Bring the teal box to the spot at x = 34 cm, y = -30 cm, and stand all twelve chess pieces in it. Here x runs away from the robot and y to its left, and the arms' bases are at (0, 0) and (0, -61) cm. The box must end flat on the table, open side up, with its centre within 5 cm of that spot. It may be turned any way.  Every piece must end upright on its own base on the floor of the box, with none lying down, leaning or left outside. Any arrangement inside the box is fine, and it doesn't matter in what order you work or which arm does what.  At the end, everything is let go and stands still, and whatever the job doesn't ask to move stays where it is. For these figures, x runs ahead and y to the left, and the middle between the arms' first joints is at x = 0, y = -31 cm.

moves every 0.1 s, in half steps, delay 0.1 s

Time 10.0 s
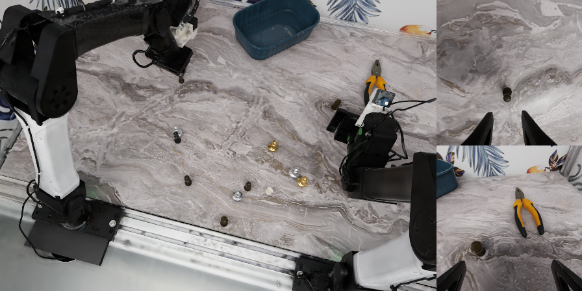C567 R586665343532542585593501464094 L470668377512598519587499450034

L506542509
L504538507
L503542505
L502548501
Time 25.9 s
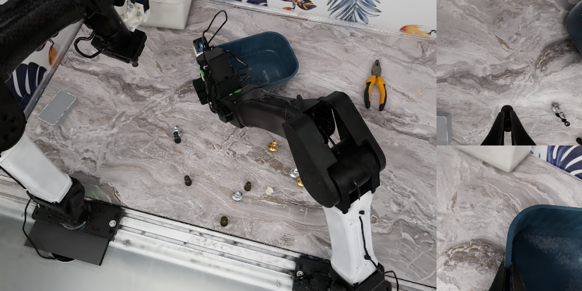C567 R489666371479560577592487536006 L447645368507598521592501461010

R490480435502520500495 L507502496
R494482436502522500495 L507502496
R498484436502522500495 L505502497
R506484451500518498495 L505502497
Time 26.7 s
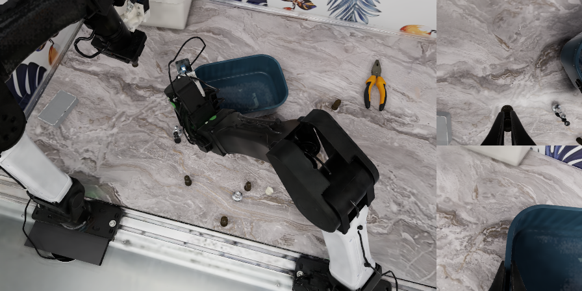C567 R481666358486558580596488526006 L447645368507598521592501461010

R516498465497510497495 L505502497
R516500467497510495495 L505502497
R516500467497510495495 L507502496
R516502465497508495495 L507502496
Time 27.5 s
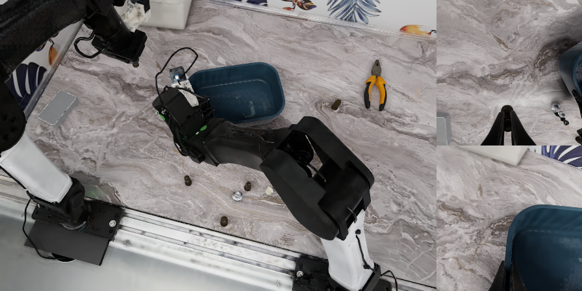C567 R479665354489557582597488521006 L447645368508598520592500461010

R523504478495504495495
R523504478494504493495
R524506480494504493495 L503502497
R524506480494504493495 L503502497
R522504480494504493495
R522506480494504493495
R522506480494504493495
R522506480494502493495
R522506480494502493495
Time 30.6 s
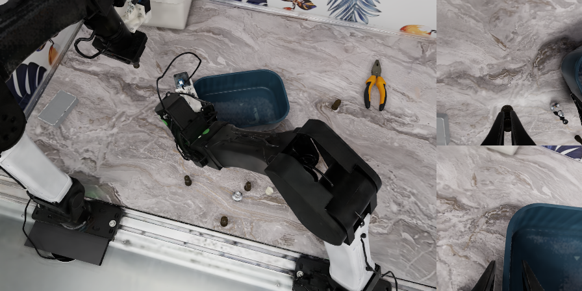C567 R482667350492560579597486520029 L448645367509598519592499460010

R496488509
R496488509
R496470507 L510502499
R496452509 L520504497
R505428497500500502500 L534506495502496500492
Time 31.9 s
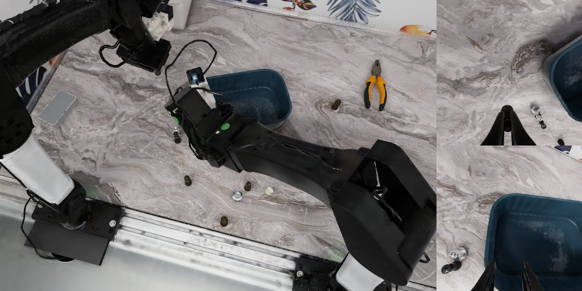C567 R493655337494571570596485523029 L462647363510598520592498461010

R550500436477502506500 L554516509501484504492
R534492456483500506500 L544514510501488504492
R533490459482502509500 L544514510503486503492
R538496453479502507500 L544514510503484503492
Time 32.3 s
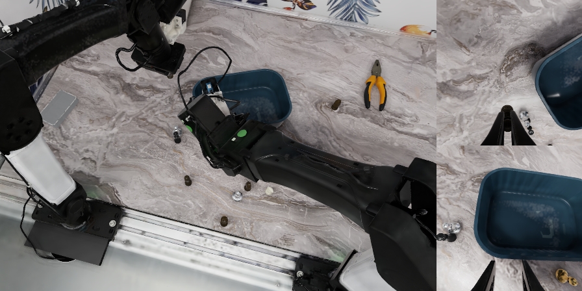C567 R499654329494577564596487524029 L469649362510598519593498463010

R552502437474502504500 L554516511503482503492
R536498456481502505500 L544516511500486502492
R536496456481502505500 L544516510500486502492
R539500451479502505500 L544516510501484504492
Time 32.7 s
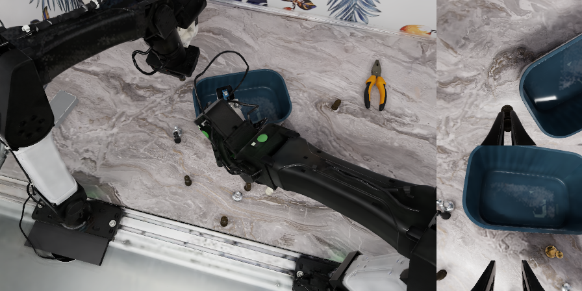C567 R507654321495583555596490525029 L477650361509598520594498467010

R552502435474502503500 L553518507501484504492
R536498454481502505500 L540518504501488504492
R535498452480500503500 L539520500500486506492
R540504446478500503500 L540520504500484506492
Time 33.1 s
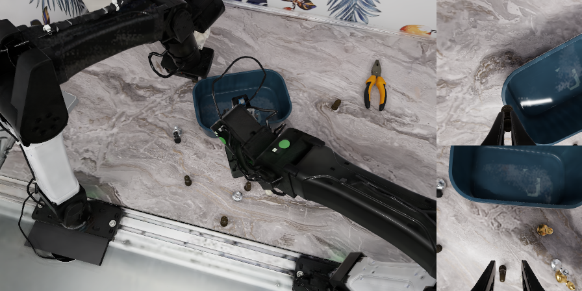C567 R515654311495589545597493525029 L485651360509597521596497471010

R553504433474500503500 L553522505501484506492
R537500451480502503500 L537522501500488506492
R535502452478500503500 L532532502500488506492
R538508447476500502500 L529538509500486506492
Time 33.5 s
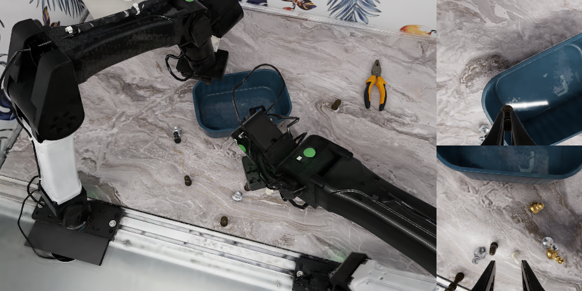C567 R522653304495592538597495525029 L492653359509597521596497473010

R546510439473500501500 L534544512500486506492
R536504447480498501500 L527542510500488508492
R517520469484496502500 L521540509501490506492
R505534486488496501500 L514536515503490505492
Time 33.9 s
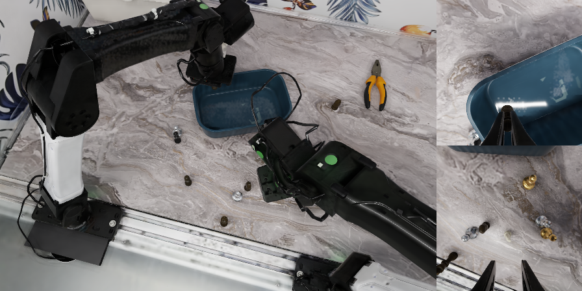C567 R529655296496596528597497523029 L496658359507598520597498477010

R498540499490496501500 L509536518503492505492
R491534506493496504500 L506540517503492505492
R486528512497496505500 L506540515501494506492
R487522514497496505500 L503538514501494506492
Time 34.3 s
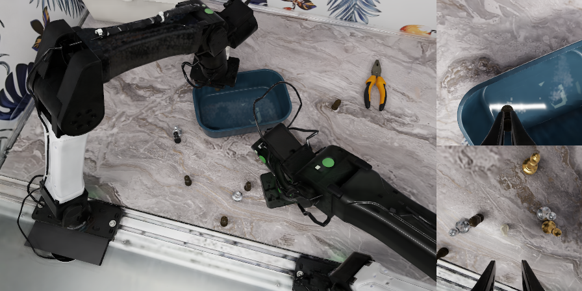C567 R530660294497597523597497524029 L497660361508597522598497478010

R486520512 L501540510500494508492
R487520514 L500542508500494508492
R488522511 L498542507500494508492
R488520511499498504500 L498540507500494508492
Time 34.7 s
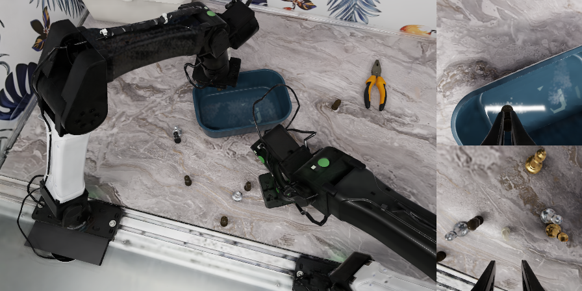C567 R530663294496597523597498524029 L498661362508597522598496479010

R488512511 L495538505498494509492
R488506511 L495536503498496509492
R490504511 L494534501498496509492
R490504509 L494530501498496509492
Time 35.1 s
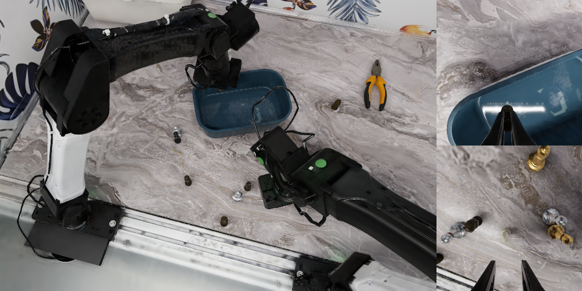C567 R530664294496597522597498524029 L499662362508597522598496480010

R492504508 L494530501498496509492
R492504508 L492530502498496509492
R492504508 L492530502498496509492
R492504508 L492530502498496509492
R492504508 L492532502499496511492
R492504508 L492530502499496511492
R492504508 L494528501498496509492
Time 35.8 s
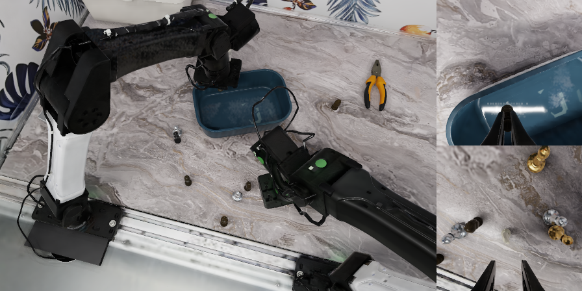C567 R529665295496597522597498524029 L498664362507597522598498480010

R493502506 L496520501500496506492
R493500506 L496516501500498506492
R495498505 L496516501500498506492
R497498503 L496516501500498506492
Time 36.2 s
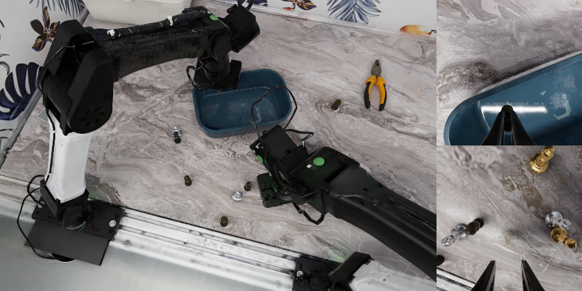C567 R529665295495598522597499525029 L498664362507597522598498480010

R499498502 L496516501500498506492
R499498502 L496516501500498506492
R499498502 L496516501500498506492
R499498502 L496514501
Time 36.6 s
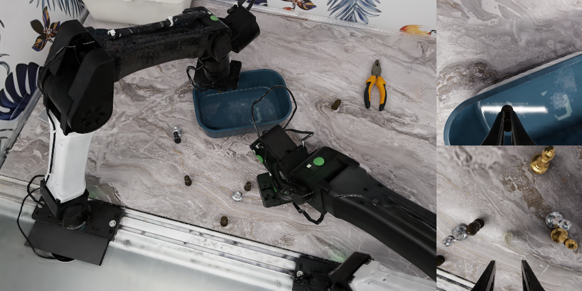C567 R529665295495597522597499525029 L498666362505597522598499481010

R499498502 L498506500
R499498502
L502496501
L502496501
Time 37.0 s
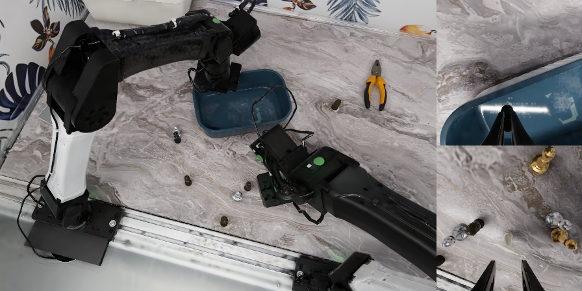C567 R529665295495597522597500525029 L498667362504598522598500481010

L502496501
L502496501
R497518505 L506510500
R496534507 L510522499
R496546507 L512530497
R499548504 L509536494
R497530505 L503528495
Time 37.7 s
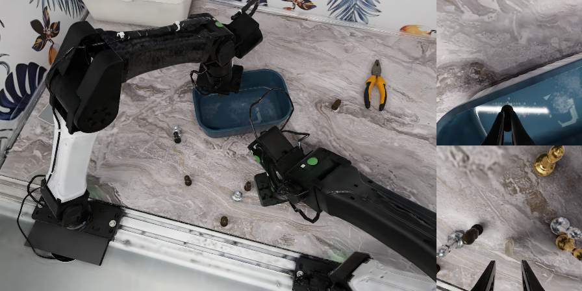C567 R528671296496598521597499525029 L499670362504598522598500481010

R495524505 L503522497
R495520505 L504516501
R500526500 L504518499
R502526500 L501520498
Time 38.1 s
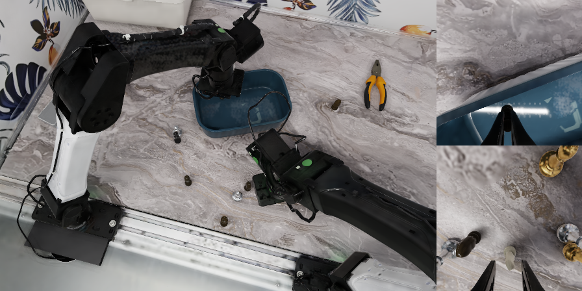C567 R527674297495597522597500525029 L500672362504597522598500481010

R502524500 L501522496
R502524500 L501522496
R501522498 L501520496
R503516495 L499514496
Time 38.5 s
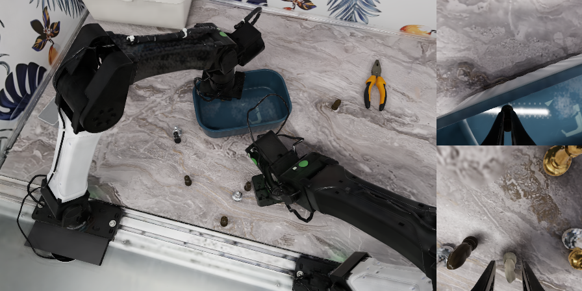C567 R527677298494597522597500525029 L501674361504597522598500481010

R503510495 L498510499
R503508495 L498508499
R505508495 L498508499
R504508493 L498508499
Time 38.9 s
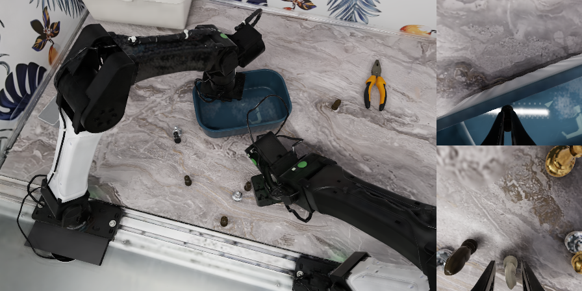C567 R527677298494597523597500525029 L501674361504597522598500481010

R506508492 L496508499
R506508492 L496508499
R506508492 L496508499
R506508490 L496508499
R506508490 L498508499
R504508493 L496508499
R502506493 L498506499
R502506493 L498504499
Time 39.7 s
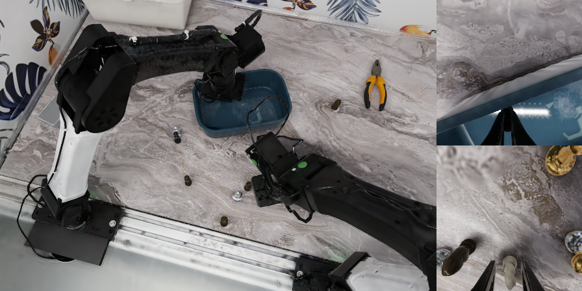C567 R527677298494597523597500525029 L501675361504597522598500481010

R503506495
R502504493
R502504493
R503504495
R503504495
R502504493
R502504493
R502504493
R504504493
R502504493
R503504495
R503504495
R503504495
R503504495498500499471 L500500500500500500515
R503504495498500499471 L500500500500500500515
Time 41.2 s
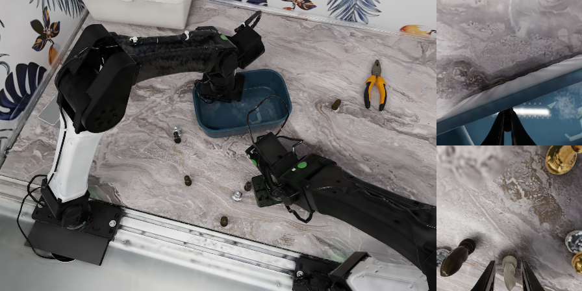C567 R527678298494597522597500525011 L500675361504598522598500481011

R503504495498500499489 L500500500500500500512
R501502496498500499491
R501502496498500499491
R501502498498500500491
L500482500
L500464500
R501488498 L500434502
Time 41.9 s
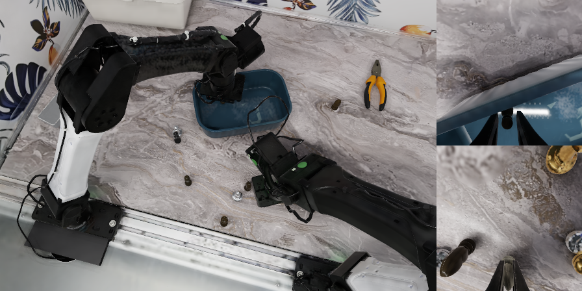C567 R527678298494597522597500525010 L500675361503598521598501481023

R501472498 L505404503
R501470498 L505406503
R498438500 L495390487501506498500
R495412505 L484374469501510498500
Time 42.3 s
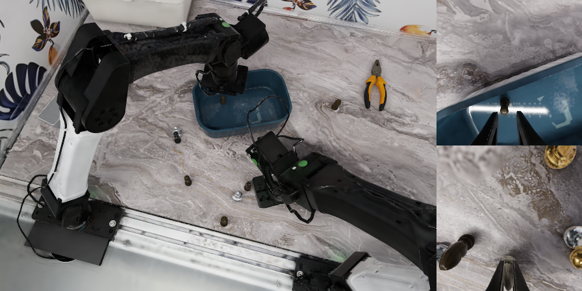C567 R528676297495598520597499525010 L501667362503598521598501481023

R497394511 L475384442501516498500
R502394510 L474400424504522493500
R511404501 L469434409503526495500
R522432521497498495491 L468464407501528498500
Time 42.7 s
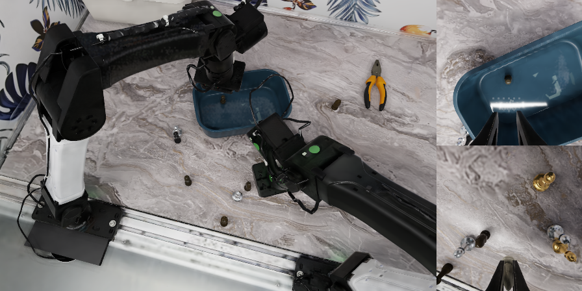C567 R526660301493597523597501525010 L497655351504598521597502474023

R525454543497496497491 L478474413501528496500
R528470563497494497491 L485472417502526493500
R520484571497490497491 L493468417503526489500
R509486576500488498491 L497466416505526486500
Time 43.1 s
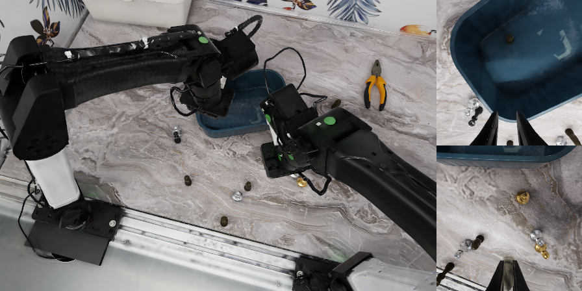C567 R531656310495598521597500523010 L492656336503598519592504462023

R502486582502488501491 L499468414503526489500
R495484586502488501491 L501470413503526489506
R490484589505488503491 L503474413501524489506
R486484590505488503491 L499476414502522491500
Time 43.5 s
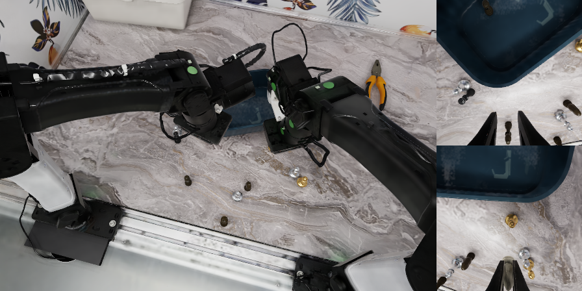C567 R532655323495598520596499527010 L491655321508598519586503449028

R483486587505490503491 L503476415502520491500
R480486585502492501491 L505476414502518491500
R478488584502492501491 L505476416502518491500
R475488581500492500491 L505478416500518492500
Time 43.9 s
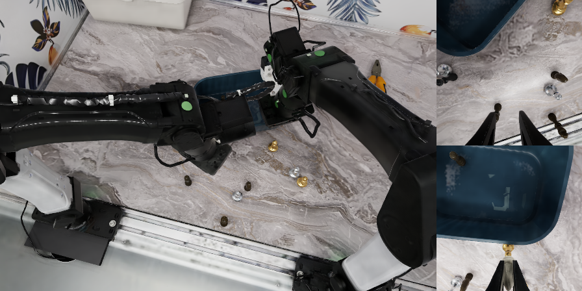C567 R529655338494597521595499530010 L492654306511598517578502438028

R472490577500494500491 L505478416500516492500
R472490575 L507478416500516494500
R470500569498494500491 L510482417500516494500
R471510563498494500491 L512486418500516494500
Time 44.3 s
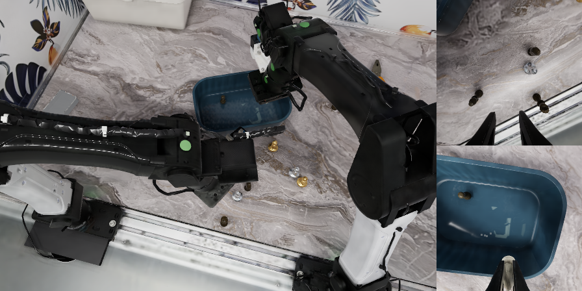C567 R524655352493597523595499532010 L494654291515598516570501429028

R473518554496494501491 L513488429501514496500
R480514536 L512490449501508496500
R486520524 L516504473499504496500
R491524513 L522512488499502494500
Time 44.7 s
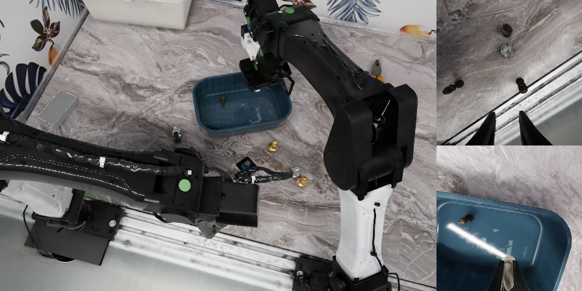C567 R521659360493598521594500534010 L495656281515598515564502423028

R491528513 L525516494500504494500
R491528515 L519520493500504494500
R491526515 L515518494
R491522513 L513514495499504496500
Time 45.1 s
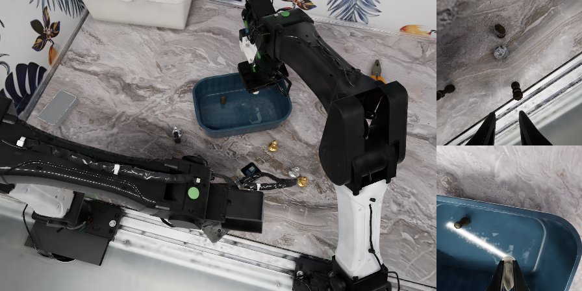C567 R521662361493598520594500535010 L497660280516598515564501423028

R492522510 L515510494499506496500
R494524508 L511510495499506496500
R493526506 L509510494499506496500
R493526506498498500491 L509510494500506498500
